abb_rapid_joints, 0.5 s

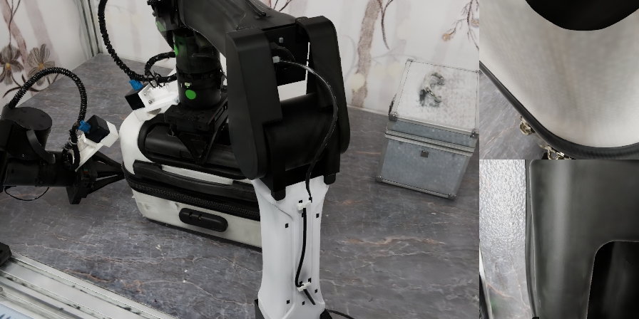R joints 47 98 96 -88 0 -46, 204 -80 207, 0 -1 -100, 100 6 0, 28. L joints -51 59 6 27 -15 6, 213 103 92, 73 -53 -43, -65 -73 -21, 10. Camera -301 -367 642, 72 32 -62, 41 -91 0
T_ROB_R: MoveAbsJ [46.9,97.9,96.5,-88.3,0.4,-46.5], vmax, fine, tool0;
T_ROB_R: g_MoveTo 28.0;
T_ROB_L: MoveAbsJ [-50.6,58.8,5.9,26.5,-14.9,5.7], vmax, fine, tool0;
T_ROB_L: g_MoveTo 9.6;

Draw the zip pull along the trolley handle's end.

T_ROB_R: MoveAbsJ [46.9,97.7,96.5,-88.4,0.2,-46.3], vmax, fine, tool0;
T_ROB_R: g_MoveTo 15.7;
T_ROB_L: MoveAbsJ [-58.0,56.3,5.6,22.9,-22.7,4.1], vmax, fine, tool0;
T_ROB_L: g_MoveTo 5.4;
